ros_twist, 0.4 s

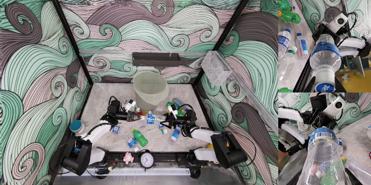R 202 -81 213, 0 100 0, 86 0 -51, 59. L 210 58 232, -5 -99 -13, -39 -10 91, 29. Camera -142 84 913, 64 -2 -77, 0 -100 2

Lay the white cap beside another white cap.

right_twist: {linear: {x: -0.002, y: 0.000, z: 0.001}, angular: {x: 0.00, y: -0.01, z: 0.02}}
right_gripper: {position: 0.018}
left_twist: {linear: {x: 0.001, y: 0.056, z: 0.004}, angular: {x: 0.11, y: 1.78, z: 0.21}}
left_gripper: {position: 0.000}
